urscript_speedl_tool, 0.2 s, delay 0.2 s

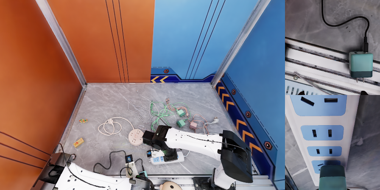R 156 721 194, 35 93 3, -10 1 100, 25. L -44 683 67, -11 94 32, 96 3 26, 59. Camera 793, 0 76 65, 100 0 0

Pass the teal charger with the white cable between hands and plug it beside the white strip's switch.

speedl(in_tool([0.022, 0.001, 0.018, -0.01, 0.05, 0.04]), a=5) # right
rq_move(255) # right
speedl(in_tool([0.000, 0.000, 0.000, 0.00, 0.00, 0.00]), a=5) # left
rq_move(93) # left
